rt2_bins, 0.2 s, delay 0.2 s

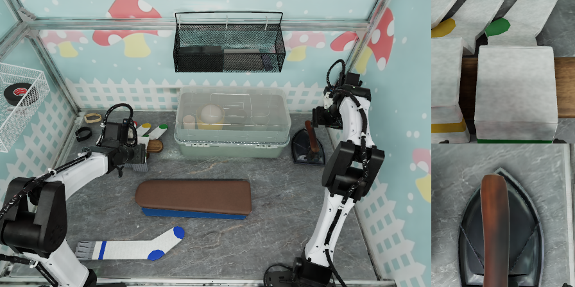R 492 -479 164, 38 -6 -92, -15 -99 0, 66. L 449 215 102, 63 -7 -78, -11 -99 0, 68. Camera -114 -30 871, 61 -6 -79, -7 -100 2

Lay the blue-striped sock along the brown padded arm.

0 128 128 128 128 128 128 75 109 131 141 128 132 118 38
